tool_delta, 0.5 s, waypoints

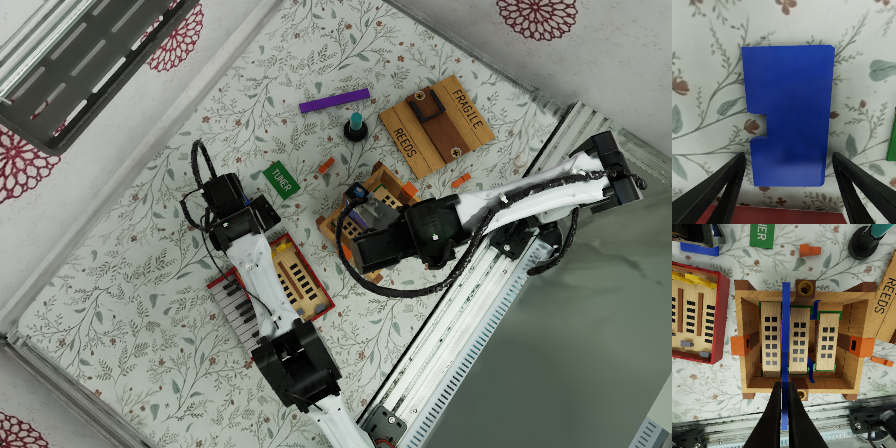R 89 832 137, -19 96 19, 71 0 70, 6. L -196 969 181, -15 97 21, 80 0 60, 89. Camera 985, 0 98 19, 100 0 0

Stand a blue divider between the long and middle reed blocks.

R498503508500500500494 L499500500500500499501
